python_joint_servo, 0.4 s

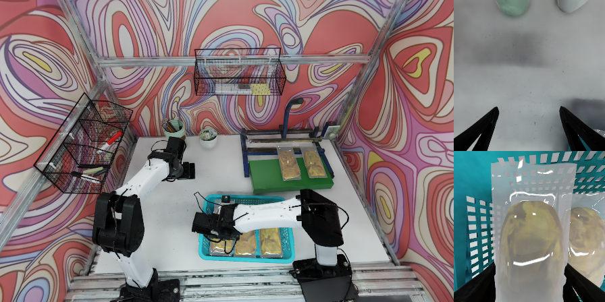R joints 73 108 76 -50 20 82, 171 35 68, 38 2 -92, -18 -98 -10, 72. L joints -19 101 79 -43 -6 -13, 406 187 127, 42 -2 -91, -6 -100 0, 92. Camera -142 52 880, 65 -8 -75, -13 -99 -1
right.servo_j([1.271, 1.889, 1.331, -0.868, 0.357, 1.425])
right.gripper.move(0.072)
left.servo_j([-0.331, 1.770, 1.386, -0.755, -0.110, -0.230])
left.gripper.move(0.092)

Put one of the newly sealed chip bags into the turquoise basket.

right.servo_j([1.271, 1.875, 1.314, -0.857, 0.357, 1.425])
right.gripper.move(0.032)
